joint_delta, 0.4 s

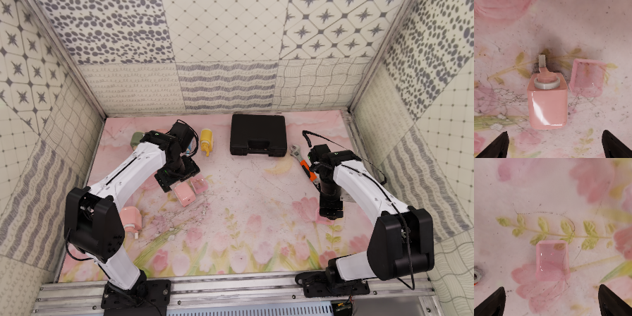R joints 8 83 60 -73 17 114, 216 -322 117, -8 -31 -95, -97 25 0, 83. L joints -25 101 84 -68 -4 -57, 319 173 137, 11 1 -99, 53 -84 5, 82. Camera -100 9 906, 55 -3 -84, -5 -100 0

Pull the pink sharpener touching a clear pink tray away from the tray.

R501500492500513498501 L501520490492489496501
